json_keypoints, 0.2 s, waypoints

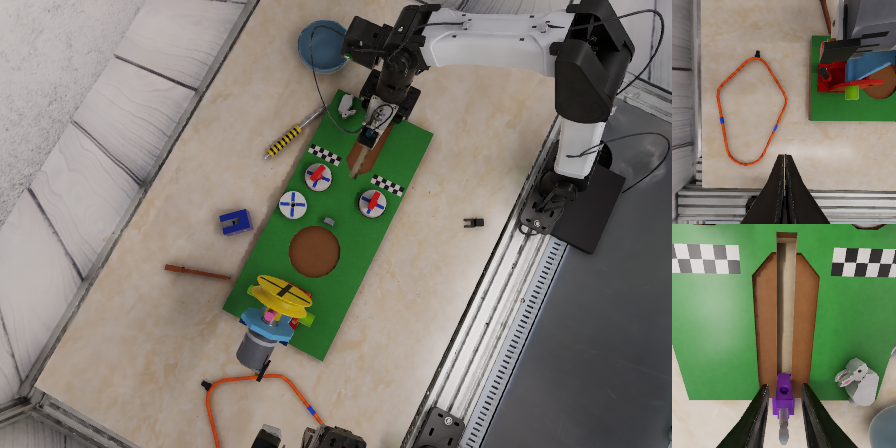R 383 -262 49, 1 18 -98, 100 2 1, 34. L 242 301 195, 41 0 -91, 2 -100 1, 0. Camera 318 72 845, 6 -12 -99, -89 -46 0
{"right": {"points": [382.5, -283.3, 167.0, 356.3, -262.0, 48.7, 410.1, -261.1, 49.3]}, "left": {"points": [192.4, 301.1, 304.5, 241.7, 290.6, 195.1, 241.4, 310.6, 194.9]}}

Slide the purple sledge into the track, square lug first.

{"right": {"points": [383.9, -289.7, 159.2, 356.0, -273.2, 40.5, 409.9, -272.9, 40.1]}, "left": {"points": [192.3, 301.2, 304.3, 241.5, 290.6, 195.0, 241.2, 310.6, 194.7]}}
